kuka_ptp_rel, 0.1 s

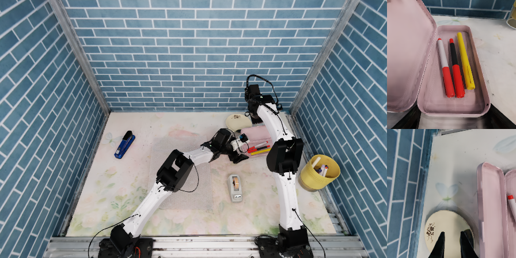R joints 9 143 144 -65 28 88, 575 -296 135, 44 -40 -80, -90 -16 -41, 18. L joints -42 157 122 5 31 17, 444 -220 13, 19 -88 -44, -98 -21 1, 81. Camera -131 50 887, 64 0 -77, 0 -100 0

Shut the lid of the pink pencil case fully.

R: PTP_REL {A1 -0.06, A2 -1.94, A3 -5.58, A4 3.11, A5 -0.19, A6 -0.07}
R: GRIP(17.4)
L: PTP_REL {A1 0.00, A2 0.02, A3 0.04, A4 0.00, A5 -0.07, A6 -0.01}
L: GRIP(77.0)
